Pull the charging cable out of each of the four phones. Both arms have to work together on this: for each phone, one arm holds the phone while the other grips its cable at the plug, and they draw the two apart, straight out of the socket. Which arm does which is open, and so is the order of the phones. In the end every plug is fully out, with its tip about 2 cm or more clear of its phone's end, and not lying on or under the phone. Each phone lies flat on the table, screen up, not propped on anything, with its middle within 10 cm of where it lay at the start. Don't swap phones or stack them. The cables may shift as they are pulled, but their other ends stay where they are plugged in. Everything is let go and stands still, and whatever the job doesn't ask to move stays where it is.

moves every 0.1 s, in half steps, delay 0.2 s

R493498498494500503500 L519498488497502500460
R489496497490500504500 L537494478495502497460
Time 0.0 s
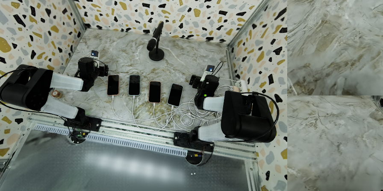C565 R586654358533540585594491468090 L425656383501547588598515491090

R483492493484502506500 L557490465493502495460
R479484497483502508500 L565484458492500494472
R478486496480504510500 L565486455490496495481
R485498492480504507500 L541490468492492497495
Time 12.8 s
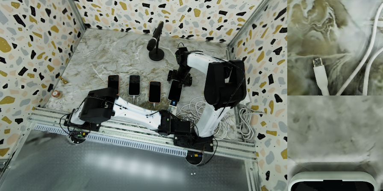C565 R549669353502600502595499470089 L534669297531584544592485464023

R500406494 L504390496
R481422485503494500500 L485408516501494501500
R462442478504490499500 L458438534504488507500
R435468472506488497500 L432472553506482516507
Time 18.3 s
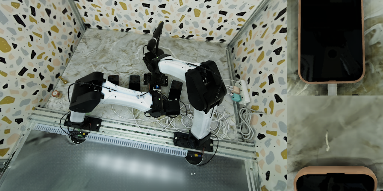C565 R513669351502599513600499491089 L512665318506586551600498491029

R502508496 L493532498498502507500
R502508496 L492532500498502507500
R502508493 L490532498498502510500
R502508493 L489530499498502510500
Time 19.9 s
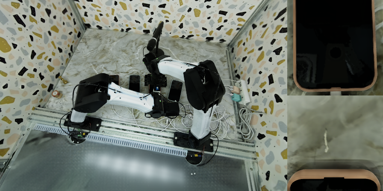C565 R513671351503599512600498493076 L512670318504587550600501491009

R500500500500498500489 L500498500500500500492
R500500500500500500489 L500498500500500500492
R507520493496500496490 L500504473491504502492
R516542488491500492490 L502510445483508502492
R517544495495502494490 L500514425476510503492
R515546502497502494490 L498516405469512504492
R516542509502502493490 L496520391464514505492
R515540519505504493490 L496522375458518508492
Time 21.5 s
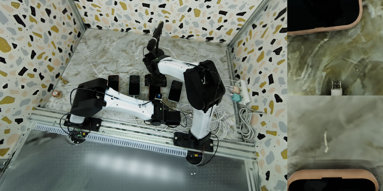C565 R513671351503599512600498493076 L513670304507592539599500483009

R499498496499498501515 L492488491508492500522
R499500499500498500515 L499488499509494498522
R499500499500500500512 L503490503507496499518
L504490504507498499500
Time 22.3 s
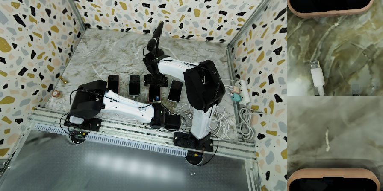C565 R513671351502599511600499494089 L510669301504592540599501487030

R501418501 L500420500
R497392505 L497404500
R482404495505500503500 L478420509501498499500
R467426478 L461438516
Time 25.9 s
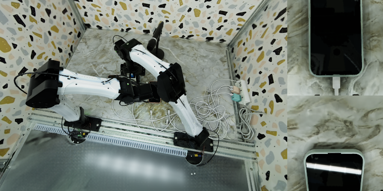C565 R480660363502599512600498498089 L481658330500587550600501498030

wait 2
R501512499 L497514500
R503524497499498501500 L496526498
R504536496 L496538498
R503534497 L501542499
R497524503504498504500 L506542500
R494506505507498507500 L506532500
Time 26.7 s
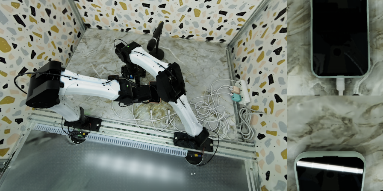C565 R481665361504599509600496499089 L479661330499587550600502498030

R493498507507498507500 L506528500
R493494507507500507500 L506524500
R493492507507500507500 L504528499
R496498504505500506500 L501530499
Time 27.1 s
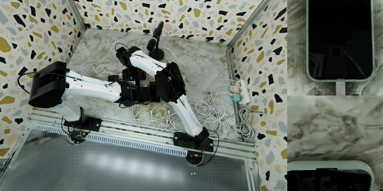C565 R482671361505599509600495500089 L480665330500587550600501499030

R496498504505500506500 L503524500
R493500507504500504500 L507520502
R491502508 L510520505
R493502507 L508518503
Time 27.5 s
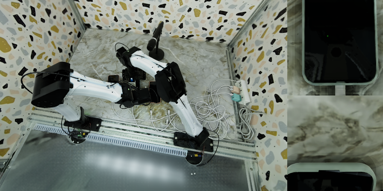C565 R481671362503599511600497500089 L480668330500587550600501499030

R494502505 L507514502
R494502505 L506508500
R494502505 L506506500
R494502505 L504506502
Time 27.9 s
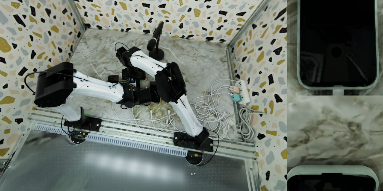C565 R481671362503599511600497500089 L480669330500587550600501499030

R496502504 L506506500
R497502503 L506502500
L504502499
hold
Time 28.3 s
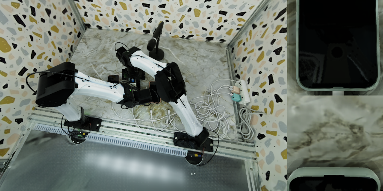C565 R480671363502599512600498500089 L480670330499587550600502499030

hold
hold
hold
R500502497499500501475 L500502497499502499470
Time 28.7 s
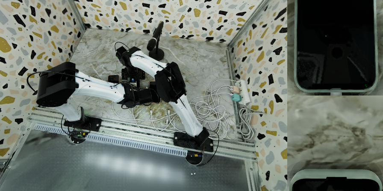C565 R480671363502599512600498500089 L481670330499586550600502499030

R500502497499500501475 L500502497499502499470
R500502497499500501486 L499502499500502500488
R500502497499500501489 L497502497499502501492
R500502497499500501489 L497502497499502501492
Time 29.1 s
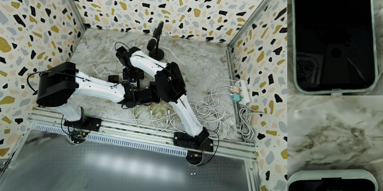C565 R480671363502599513600498500075 L481670331500586550600501499009

R502502496497500500489 L497502497499502501492
R512530492493502495490 L497508479490504501492
R523558490491502490490 L497514460483506502492
R525568489489502488490 L497516454481506503492
R527574497491504487490 L494520439474508504492
R530580503492504485490 L495526419467510502492
R529576512495506488490 L492528408461512505492
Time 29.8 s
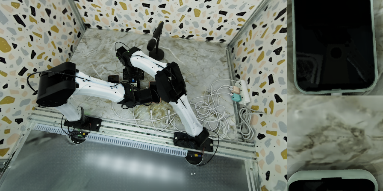C565 R480671363502599513600498500075 L481670331500586550600501498009

R529574520498506489490 L492532395457514506492
R528572526501506489490 L491534388453514507492
R528572531503508489490 L488536385450514507492
R528570534505508490490 L481536415456506507492
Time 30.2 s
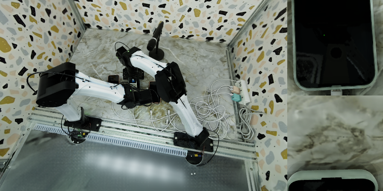C565 R480671363502599513600498500075 L482670327501587549600501496009

R528570537506508489490 L476536428460502509492
R522558518500506492490 L477516438470498508492
R516546499493502493490 L478498445480496507492
R507522496495502497490 L479492452490492507492
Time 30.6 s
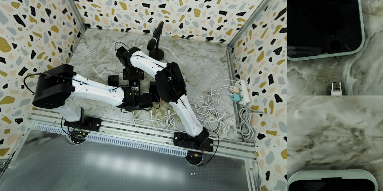C565 R480671363502599513600498500075 L483670322504590543600500491009

R500498494497500500490 L480488469501490504492
R500500494497500500516 L484488482503488500522
R502502496497500500515 L488488492501490499522
R501502499499500499512 L492490497501492499517
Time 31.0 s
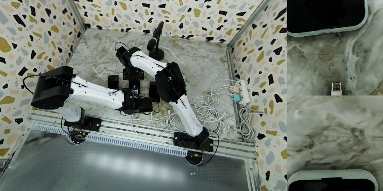C565 R480671363502599513600498500077 L482670317502591541600502491011

L493490498501494499500
L493490498501494499500
L493490498
R503474500 L494464500
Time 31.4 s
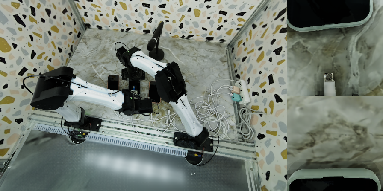C565 R480671363501599512600499501089 L481670316501591541600502493030

R503448500 L497438500
R501418501 L501412501
R501400501 L507400502
R514426485 L480428510499500501500
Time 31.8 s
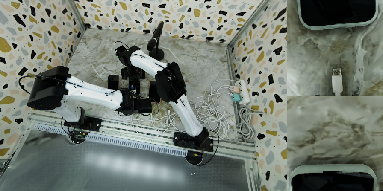C565 R480668363501599512600499500089 L480665316500591541600502495030

R530462468 L452462519
R541488450495500494460 L426486528495500507540
R537470451501500501460 L414498539491500508540
R525444465512498511460 L414500542488500505540
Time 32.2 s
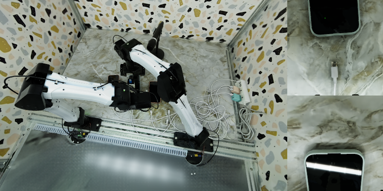C565 R481661361503599510600497500080 L478654317503591541600499496039

R503434489519500515476 L443500527491504502522
R498442489519498515485 L448500525491508502512
R498456483516498512500 L445502528489508502500
R509466468511500509500 L431502540487506501500
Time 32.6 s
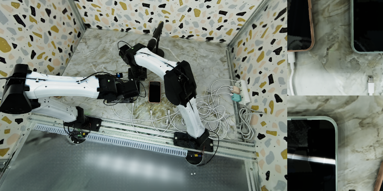C565 R488659354503600509600497501027 L464653324500593538600500499090

R501462477511500509500 L452500530492506500500
R494456478513498512500 L456500529490510501500
R490458474513500512500 L450504534487510501500
R494460463513500512500 L435506545486508499500
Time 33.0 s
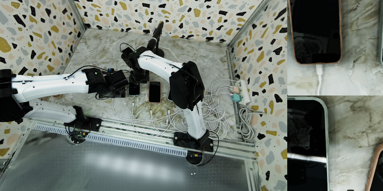C565 R491659349503600509600497501027 L454652329498594534600501502090

R490460474512500511500 L456504532490510498500
R482462473513500512500 L464504535489514499500
R475464472513500512500 L464506543486514499500
R474470459512500511500 L450506558485508498500
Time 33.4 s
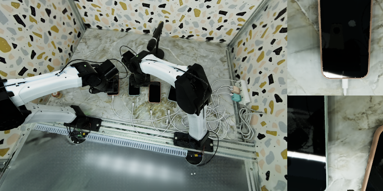C565 R491658343501599511600498503027 L444653336497596529600502505090

R476468470512500511500 L469502546489510497500
R456468475515502511500 L490498555489514494500
R438472475516502512500 L498500569488512492500
R422476470516502512500 L494504583485508492500
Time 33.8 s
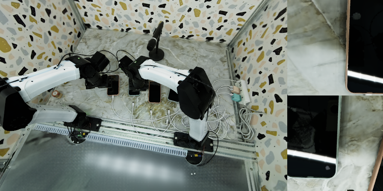C565 R488658336499599513600500505027 L435655342495598520600504507090

R411480475515502511500 L506506578485506492500
R406482490515504511500 L522506566488508492500
R402488502514506509500 L534506559489506491500
R433492503511506506500 L526506541492504494500
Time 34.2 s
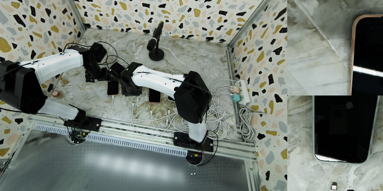C565 R475657330494598517600504508027 L434656353496599510600503506090

R433492503510506505500 L528508537492502494500
R436490506510506505500 L532508533492500494500
R427488509510504505500 L536508535492500494500
R438492502508504503500 L535508530493500495500
